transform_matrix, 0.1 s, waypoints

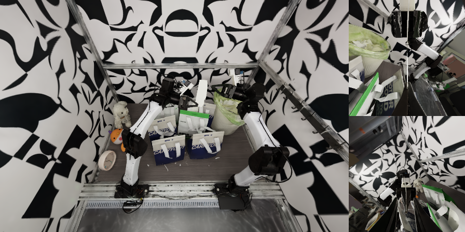R 399 -159 491, 30 95 12, 80 -18 -58, 32. L 355 -69 405, -28 -96 -10, -80 17 58, 0. Camera -118 61 893, 63 -2 -78, -1 -100 1
right matrix: 0.525 0.796 0.301 0.399 -0.265 -0.183 0.947 -0.159 0.808 -0.577 0.115 0.491; gripper: 0.032
left matrix: 0.537 -0.796 -0.279 0.355 -0.241 0.173 -0.955 -0.069 0.808 0.580 -0.099 0.405; gripper: 0.000

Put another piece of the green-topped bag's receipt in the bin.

right matrix: 0.535 0.794 0.289 0.398 -0.260 -0.171 0.950 -0.157 0.804 -0.584 0.115 0.488
left matrix: 0.538 -0.799 -0.269 0.354 -0.238 0.162 -0.958 -0.069 0.809 0.579 -0.103 0.405
